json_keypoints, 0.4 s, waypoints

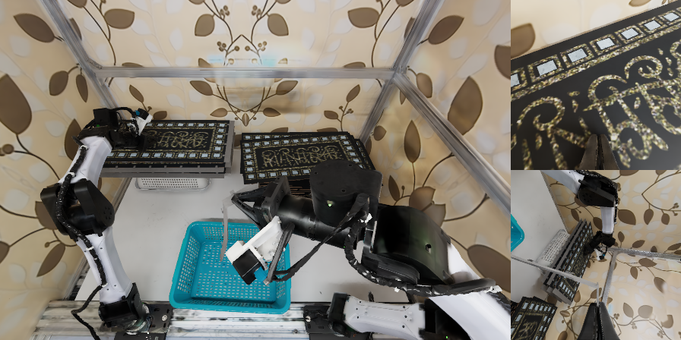R 141 -27 474, 42 85 -30, 13 27 95, 1. L 574 359 222, 68 -38 -63, -49 -87 0, 0. Camera -56 -58 798, 64 1 -77, 1 -100 -1
{"right": {"points": [90.4, -129.9, 510.0, 139.8, -30.2, 463.9, 142.6, -24.5, 484.1]}, "left": {"points": [493.1, 404.4, 297.9, 569.6, 350.0, 222.5, 579.3, 367.4, 222.4]}}

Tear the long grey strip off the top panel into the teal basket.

{"right": {"points": [98.6, -109.1, 388.5, 138.2, -31.1, 305.7, 143.8, -20.0, 321.4]}, "left": {"points": [493.4, 408.4, 287.7, 568.8, 355.9, 209.8, 578.3, 373.5, 209.6]}}
